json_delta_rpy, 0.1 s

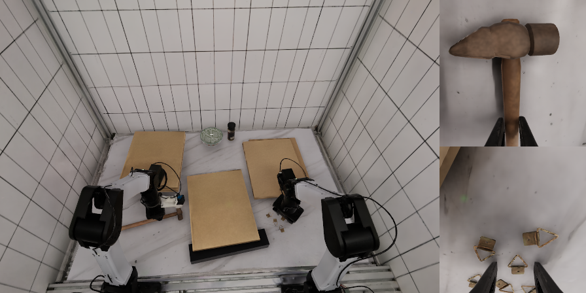R 283 -255 13, 2 0 -100, -67 -74 -1, 43. L 270 255 23, -13 -5 -99, -95 -29 14, 15. Camera -113 1 919, 65 1 -76, 2 -100 0

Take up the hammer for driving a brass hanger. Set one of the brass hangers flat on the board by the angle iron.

{"right": {"position": {"x": 0.5, "y": 0.1, "z": 0.7}, "rotation": {"roll": 0.0, "pitch": -0.2, "yaw": 0.0}, "grip": 0.43}, "left": {"grip": 0.00}}
